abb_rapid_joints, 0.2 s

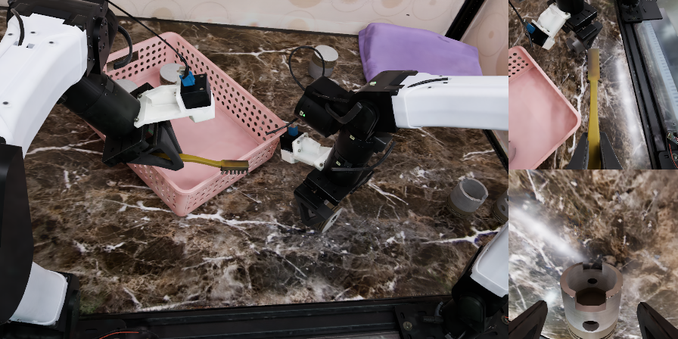R joints 43 94 60 -55 1 3, 206 -116 49, 1 1 -100, 65 -76 0, 86. L joints -11 70 61 -74 45 80, 178 147 193, -6 -70 -71, -100 8 0, 10. Camera -251 195 703, 61 -23 -76, -13 -97 19
T_ROB_R: MoveAbsJ [42.8,94.5,59.7,-54.6,0.6,2.5], vmax, fine, tool0;
T_ROB_R: g_MoveTo 85.5;
T_ROB_L: MoveAbsJ [-11.4,70.1,60.8,-73.6,44.6,80.1], vmax, fine, tool0;
T_ROB_L: g_MoveTo 9.7;

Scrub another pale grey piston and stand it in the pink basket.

T_ROB_R: MoveAbsJ [42.7,95.9,57.9,-52.3,0.5,1.9], vmax, fine, tool0;
T_ROB_R: g_MoveTo 68.6;
T_ROB_L: g_MoveTo 0.0;
